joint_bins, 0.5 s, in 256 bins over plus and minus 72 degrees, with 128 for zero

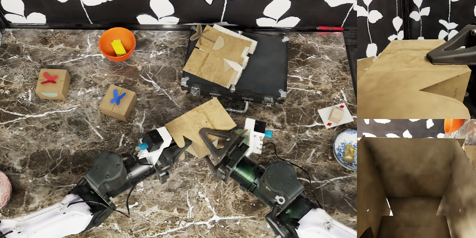R joints 39 69 20 48 -11 90, 266 -45 211, 64 77 -3, -3 -2 -100, 83. L joints -42 80 26 52 16 1, 267 0 206, 52 -85 -4, -85 -52 1, 10. Camera -1 -3 939, 40 2 -92, 1 -100 -2

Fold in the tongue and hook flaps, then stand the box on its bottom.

128 128 128 128 128 128 221 129 127 127 128 129 128 28
